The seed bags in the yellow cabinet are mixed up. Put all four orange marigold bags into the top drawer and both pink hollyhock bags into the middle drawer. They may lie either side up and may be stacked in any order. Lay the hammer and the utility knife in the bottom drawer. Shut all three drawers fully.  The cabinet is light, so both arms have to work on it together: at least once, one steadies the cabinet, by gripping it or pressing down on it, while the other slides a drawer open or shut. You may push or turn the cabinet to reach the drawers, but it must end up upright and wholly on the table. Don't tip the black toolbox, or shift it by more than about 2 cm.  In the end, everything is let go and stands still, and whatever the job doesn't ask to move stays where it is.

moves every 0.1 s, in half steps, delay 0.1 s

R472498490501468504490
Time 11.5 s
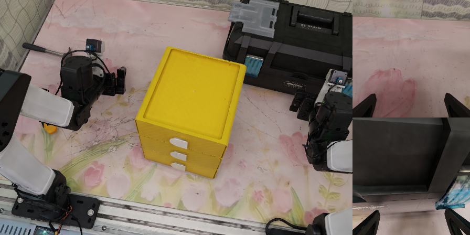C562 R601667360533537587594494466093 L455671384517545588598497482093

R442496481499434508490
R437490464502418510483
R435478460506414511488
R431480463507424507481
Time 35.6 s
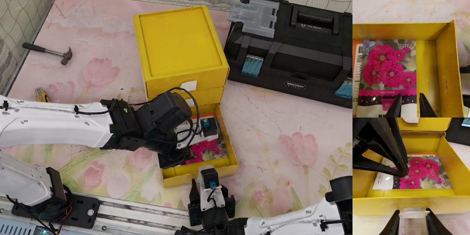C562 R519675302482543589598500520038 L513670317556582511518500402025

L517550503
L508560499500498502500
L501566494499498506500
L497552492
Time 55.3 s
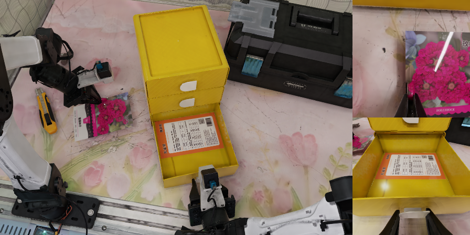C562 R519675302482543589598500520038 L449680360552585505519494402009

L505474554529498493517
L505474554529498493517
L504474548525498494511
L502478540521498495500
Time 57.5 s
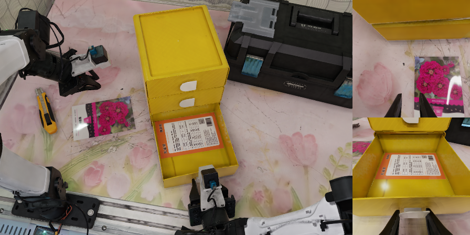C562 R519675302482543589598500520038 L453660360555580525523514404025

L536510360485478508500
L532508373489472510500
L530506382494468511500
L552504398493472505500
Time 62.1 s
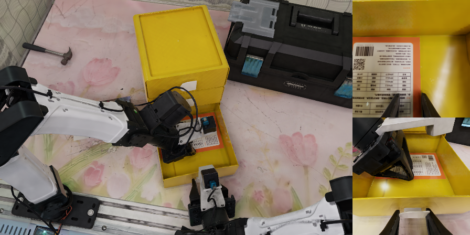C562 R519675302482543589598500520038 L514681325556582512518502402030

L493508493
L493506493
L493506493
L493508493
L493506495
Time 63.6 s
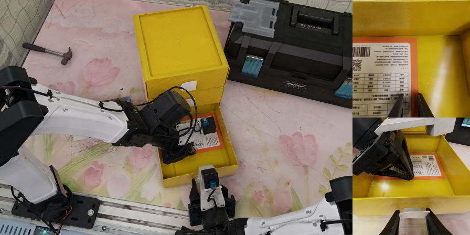C562 R519675302482543589598500520038 L515681324557581509517499401020

L493506505503496506493
L493506507505496505493
L493504509505496505495
L494504513507494505495
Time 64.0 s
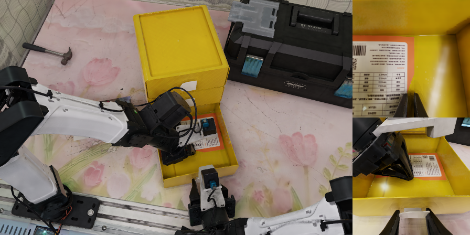C562 R519675302482543589598500520038 L515681323558581507515497401010

L494504511507496505495
L494502511505496503495
L494502511505496503495
L495502509505496503506
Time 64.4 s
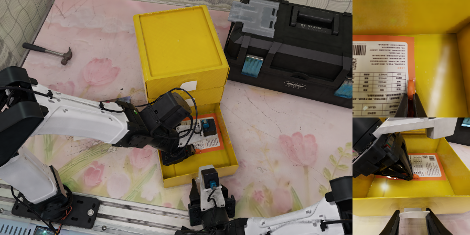C562 R519675302482543589598500520038 L515681323557582507515498401009

L495502507
L495502509
L496502511
L495502509
L495502509
L495502509
L496502511
L495462509
L495422507502496502500
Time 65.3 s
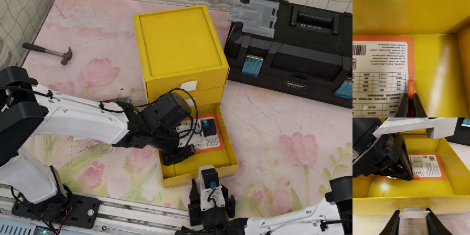C562 R519675302482543589598500520038 L514681323557582508515499401009

L495384505
L503356504
L500350502501496496500
L500352498
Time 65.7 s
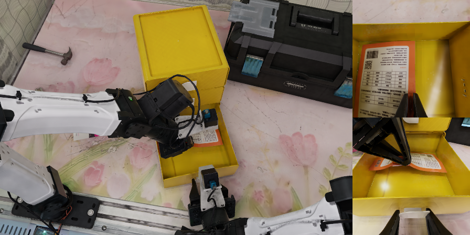C562 R519675302482543589598500520038 L513668324553584510518500402009

L501350496499498494500
L503346493499498492500
L505342493500500490500
L505340493500500488500
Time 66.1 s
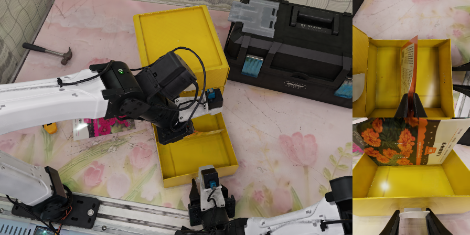C562 R519675302482543589598500520038 L512650324550586510519500402009

L502340500502502486500
L501340506502502486500
L504344512502504486500
L507350515502506486500
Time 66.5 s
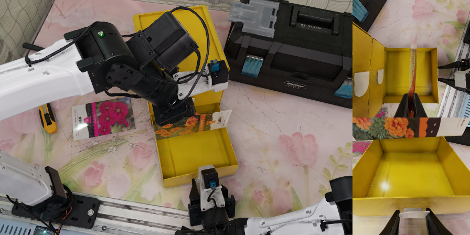C562 R519675302482543589598500520038 L511629325551585511520501402009

L509372543502508486500
L512388563503512483500
L510420589505512481500
L512442597505512481500
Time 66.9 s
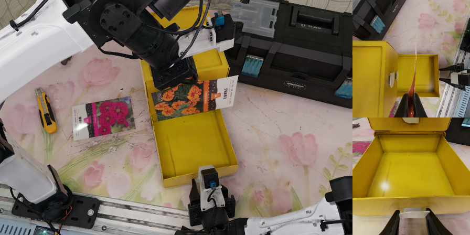C562 R519675302482543589598500520038 L512613334552585512521501402009

L506460600507512481500
L506462602509514480500
L504468601511514478500
L504472601513512478500
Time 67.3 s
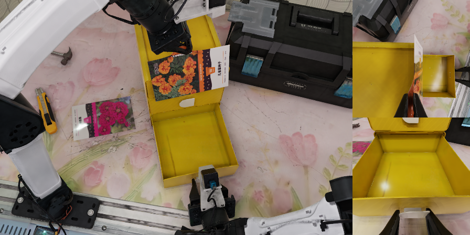C562 R519675302482543589598500520038 L509613350550586511522500402009

L505480596513512478500
L507482596515512477500
L509486594515512477500
L509490592515510479500
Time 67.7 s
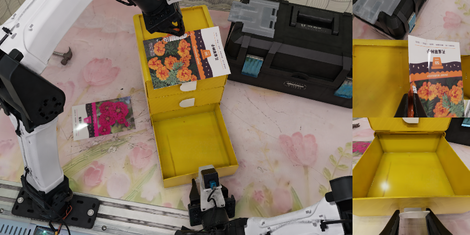C562 R519675302482543589598500520038 L505618368550586511522499402009

L509492582515508479500
L511492571515506479500
L514478548517506479500
L516466538519506481500
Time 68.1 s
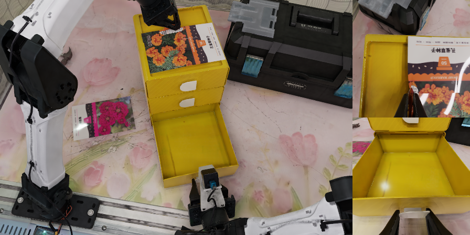C562 R519675302482543589598500520038 L504625378551586509522497402009

L517460528517506481500
L518460523516506483500
L518460523515504481517
L518460523515504481517
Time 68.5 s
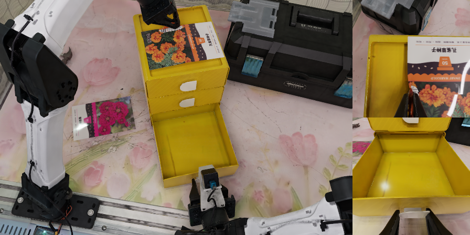C562 R519675302482543589598500520038 L503625379551585509521498402009

L517462519514502484511
L516466514512502486500
L513474508509502491500
L507486503505502495500
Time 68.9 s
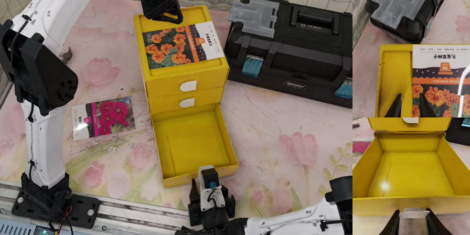C562 R519675302482543589598500520038 L505621382556581513520502402025

L502492500
L500496498
L499498496
L497498496
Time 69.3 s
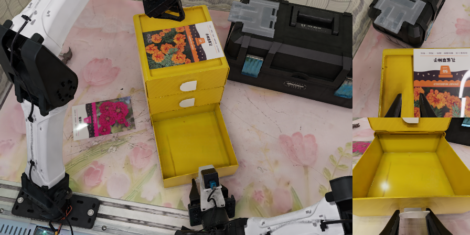C562 R519675302482543589598500520038 L506620382558580514519503402025

L497498496
L497498496
L497498496
L497498496
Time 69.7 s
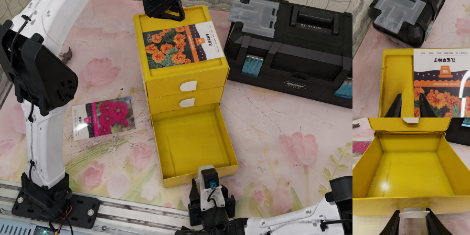C562 R519675302482543589598500520038 L506620382558580514519503402025

L497498496
L497498496
hold
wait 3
L498504498
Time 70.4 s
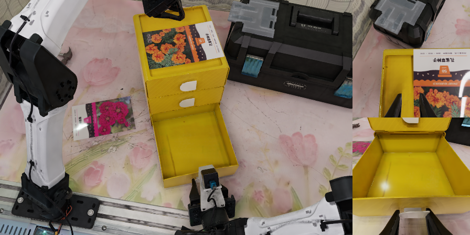C562 R519675302482543589598500520038 L506620382558580515519504402025

L498506500
L498506500
hold
hold
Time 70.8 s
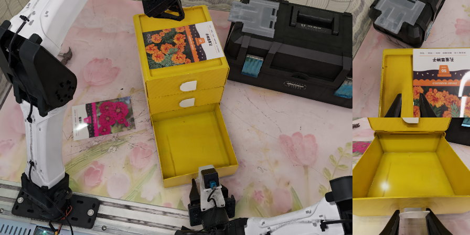C562 R519675302482543589598500520038 L506620382558580514519504402025

hold
L497474496502500498500
L495446493505500495500
L460438500500476498500
L426454508492454503500
L389492516488434502500
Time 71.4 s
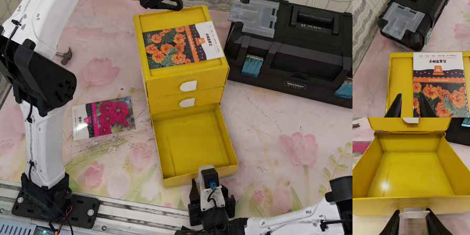C562 R519675302482543589598500520038 L503611381559578520523507403025

L368500521495424497500
L359502515503420493500
L364490522511420492500
L367502532511418492500
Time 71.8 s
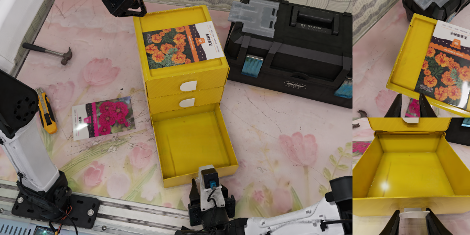C562 R519675302482543589598500520038 L481614379547582532555501417025

L369518539509416494500
L380534548505410495500
L393536554507406495500
L408540559509404494500
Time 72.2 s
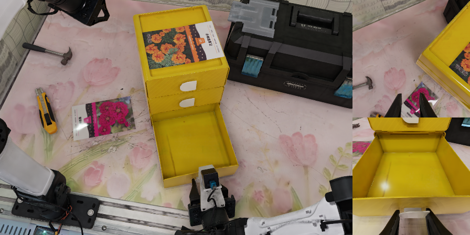C562 R519675302482543589598500520038 L460619380530582549584501446025

L411544561511402494500
L411548563511400494506
L409550561511398494506
L410554559510398496505
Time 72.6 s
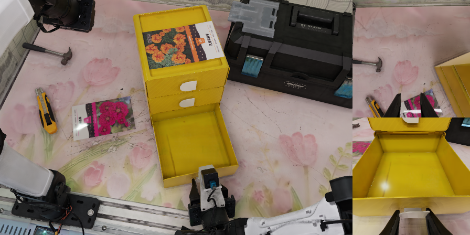C562 R519675302482543589598500520038 L448629384507583556599501487029

L410564555508398497500
L410576555504398497500
L409580553504398497500
L409578549504398499500
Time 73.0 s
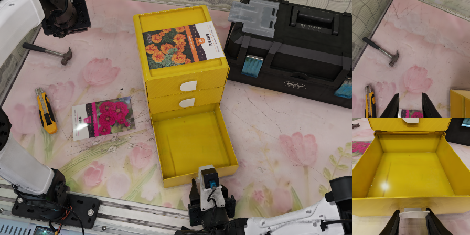C562 R519675302482543589598500520038 L436638390482583553595500532032

L410572543504398501500
L410562543507398503506
L411562537505400503506
L417562538501412506505
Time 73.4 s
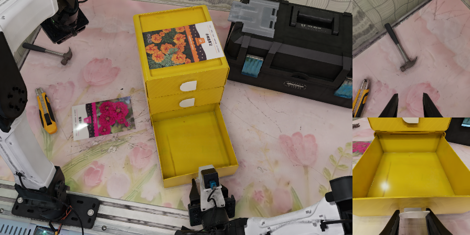C562 R519675302482543589598500520038 L426650395463584539574501567034

L425562538499424506500
L447544523497448507500
L464524506497468507500
L478510491497482507500
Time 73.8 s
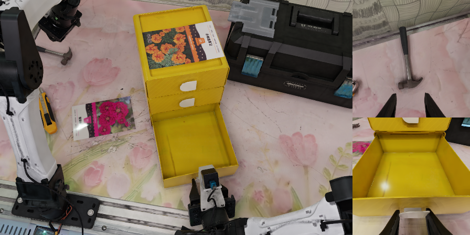C562 R519675302482543589598500520038 L416659403452584524543500590039

L483504495497488507500
L484504499497492507500
L484504501497494509500
L486508500497496507500
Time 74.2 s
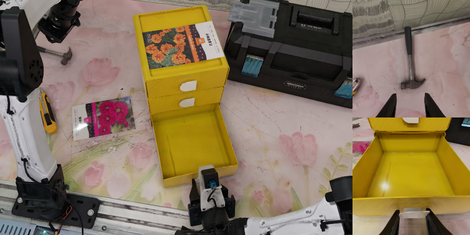C562 R519675302482543589598500520038 L415659402450584522539500592039

L490512500497496505500
L496510499
L498504500
hold
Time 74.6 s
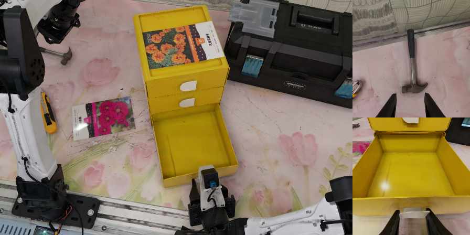C562 R519675302482543589598500520038 L413660402448583519537502593039

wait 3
L490524514504496499500
L480550528506492499500
L467578536506488499500
L461594537504486499500
L464582530504492499500
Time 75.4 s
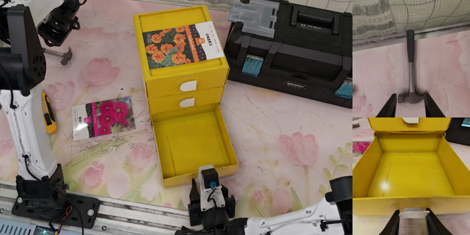C562 R519675302482543589598500520038 L410665404447583518534501594039

L470564525506498499500
L473550519506500499500
L475554508500502500500
L484548503
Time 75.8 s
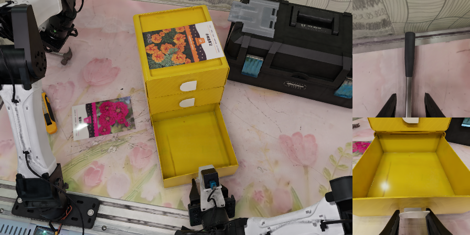C562 R519675302482543589598500520038 L404676408446582516529500596039

L495540497496504499500
L503524495
L506516497
L506514497
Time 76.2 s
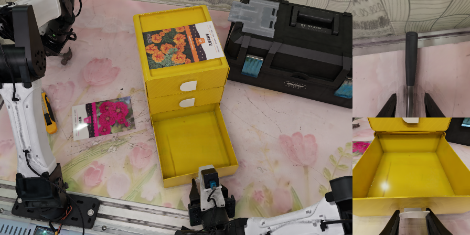C562 R519675302482543589598500520038 L402680408446583515529501596039

L506512497
L506510497
L504506499
L504504499
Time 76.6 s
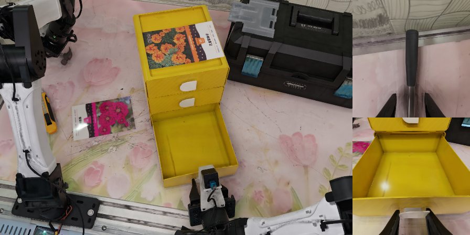C562 R519675302482543589598500520038 L402682408446583515530502596039

L504502499
hold
hold
hold
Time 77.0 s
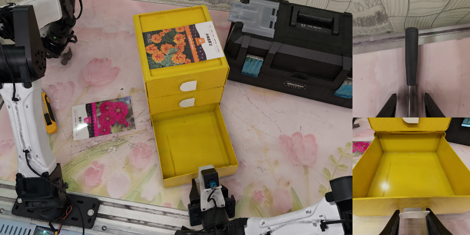C562 R519675302482543589598500520038 L402682408446583515530502595039

hold
L500476490494500499500
L501454480490500500500
L495418485490492500500
L489384494494484501500
L482376515504482501500
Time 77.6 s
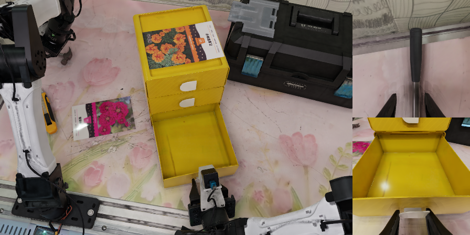C562 R519675302482543589598500520038 L402677407447584512530505595039

L477400520506480501500
L480458499496484501500
L483502484490488502500
L490522473486492502500
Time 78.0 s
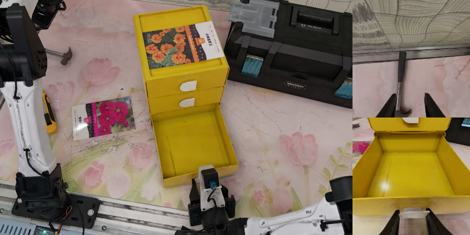C562 R519675302482543589598500520038 L400659413446583516524496597039

L493516481490494502500
L492512485492494503500
L492512487492494503500
L492510491494496503500
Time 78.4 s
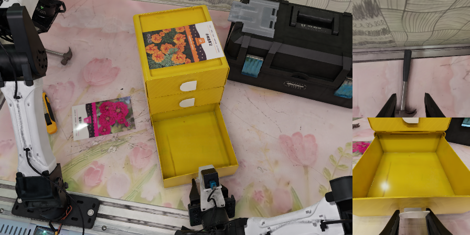C562 R519675302482543589598500520038 L400661411446584513522499598039

L493504495
L494496499
L494492501
L496492503
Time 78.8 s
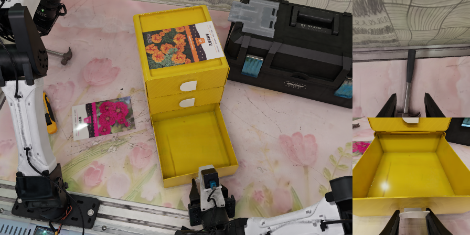C562 R519675302482543589598500520038 L400663410446583509521502598039

L498494502
L501494504
L501494504
L501494504
L500496502
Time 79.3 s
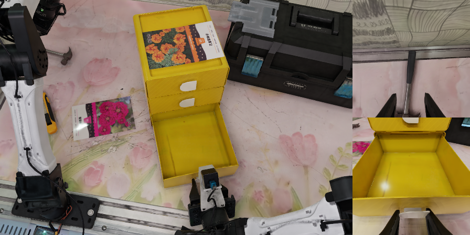C562 R519675302482543589598500520038 L399662410445583509520502598039

hold
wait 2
L517518505506508499500
L530538511512514500500
L541558502510520500500
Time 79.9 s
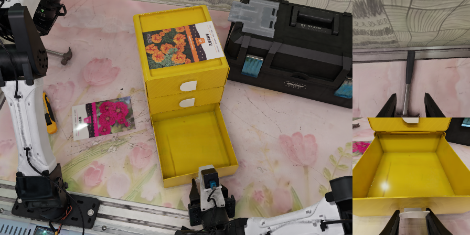C562 R519675302482543589598500520038 L399665410445583510521503598039

L547554503512524500500
L532536513514520500500
L513524520514514498500
L494520523512506498500
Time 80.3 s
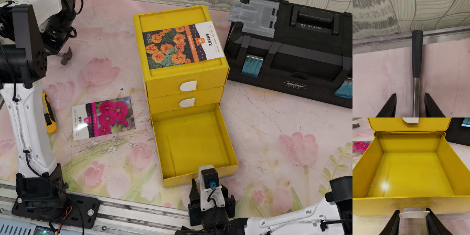C562 R519675302482543589598500520038 L403678406446583511529506596039

L486526514508504497500
L487524508
L494522501
L504518501
